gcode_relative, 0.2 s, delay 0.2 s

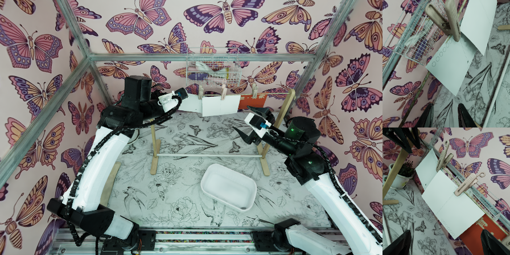R 310 -124 411, 72 69 -5, 57 -56 60, 81. L 369 124 424, 72 -51 -47, -69 -41 -60, 28. Camera -117 57 865, 65 0 -76, 1 -100 0

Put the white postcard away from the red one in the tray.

T1 G91 G1 X0.0 Y7.3 Z5.3 A-3.8 B-2.7 C2.3 S80.3
T2 G91 G1 X11.6 Y-9.6 Z-8.6 A0.1 B0.1 C-0.1 S27.1
